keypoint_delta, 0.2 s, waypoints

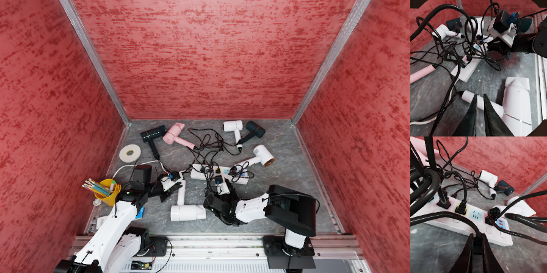R 107 811 355, 13 33 94, 91 -42 2, 15. L -115 737 308, 74 56 38, 39 10 -91, 13. Camera 877, 0 78 62, 100 0 0

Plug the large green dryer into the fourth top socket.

R487493508520456512496478505 L500500500498499504502500496
